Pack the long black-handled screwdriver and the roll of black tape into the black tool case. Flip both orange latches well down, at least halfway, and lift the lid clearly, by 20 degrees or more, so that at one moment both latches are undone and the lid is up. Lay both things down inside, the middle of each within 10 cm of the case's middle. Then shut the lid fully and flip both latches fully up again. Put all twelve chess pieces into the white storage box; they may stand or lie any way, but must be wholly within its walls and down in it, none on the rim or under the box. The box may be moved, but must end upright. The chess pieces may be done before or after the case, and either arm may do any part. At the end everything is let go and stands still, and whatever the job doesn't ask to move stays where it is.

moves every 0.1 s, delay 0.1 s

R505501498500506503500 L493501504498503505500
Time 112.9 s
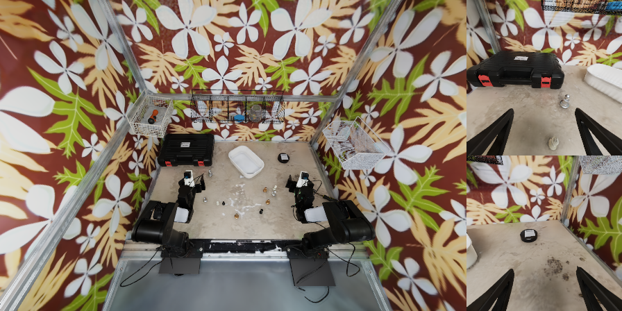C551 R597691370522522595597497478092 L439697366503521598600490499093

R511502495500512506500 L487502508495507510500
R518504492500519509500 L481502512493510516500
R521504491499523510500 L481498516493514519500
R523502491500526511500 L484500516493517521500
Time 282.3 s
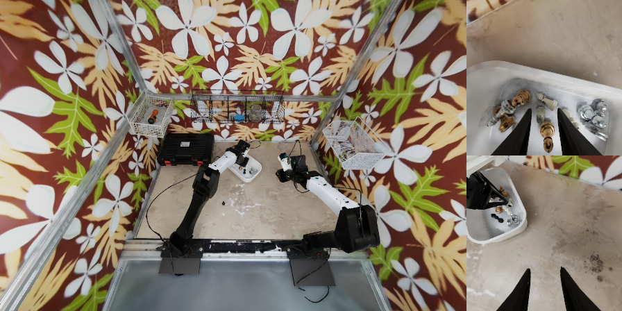C551 R568689378478579557594503533045 L512715410529586541586495450040

L499496502
L499482500
L498468498500501500500
L497450495
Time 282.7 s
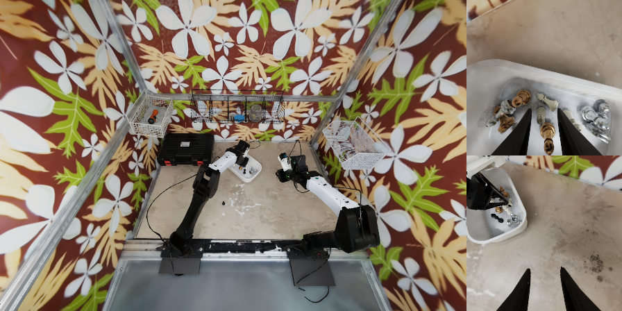C551 R568689378478579557594503533045 L512714410529587541587495450040

L496435494501502500500
L490445482500503500506
L485457469499504500506
L480470459499504501500
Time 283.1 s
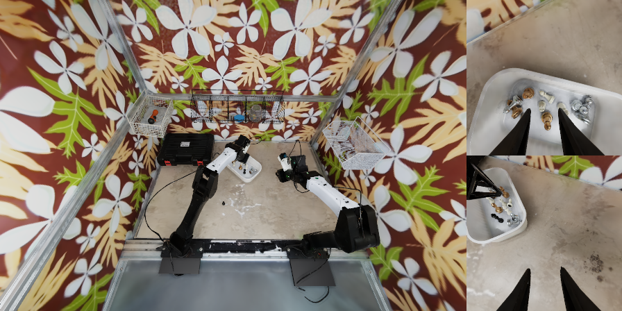C551 R568689378478579557594503533045 L510704407528587540587495450045

L482475459501504500500
L485478463504505498500
L488479464505505497500
L490478465505505497500
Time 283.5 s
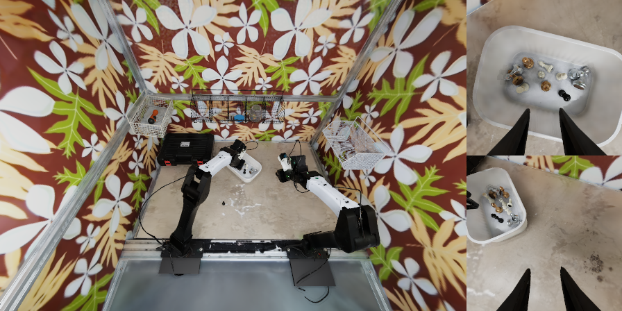C551 R568689378478579557594503533045 L502704392526590535586495450045

L491477466506505497500
L490478466506506497500
L488480465505506497500
L488481465505505497500
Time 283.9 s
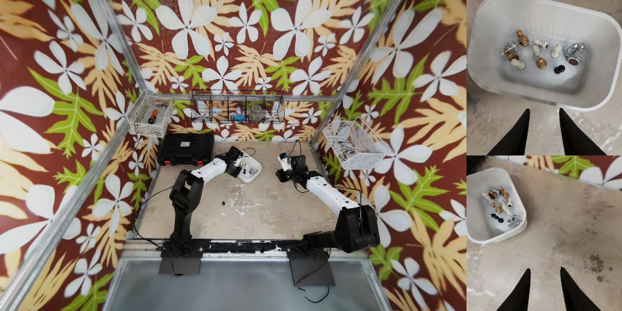C551 R568689378478579557594503533045 L497703380527590535585495447045

L488483464504505497500
L489484463504505497500
L488486462504505498500
L488487462503505498500
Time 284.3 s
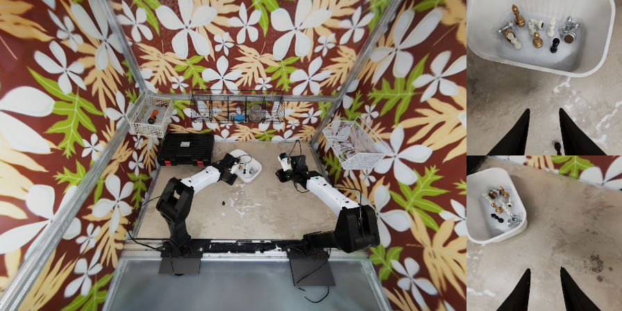C551 R568689378478579557594503533045 L491702367528590535584495446045

L487488462503505498500
L486490462503505498500
L485492461502505498500
L486494461502505499500
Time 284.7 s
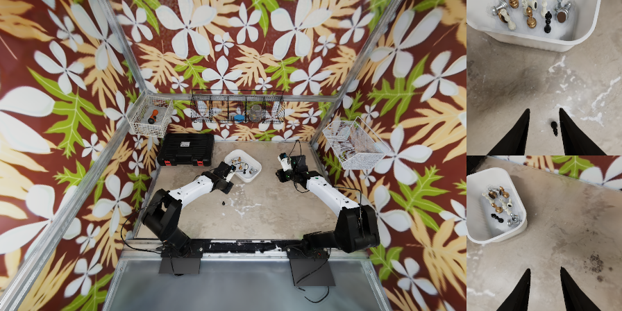C551 R568689378478579557594503533045 L485702354529589534582495444045

L487496463502505499500
L491496473501504499500
L491498476501503499500
L492499478
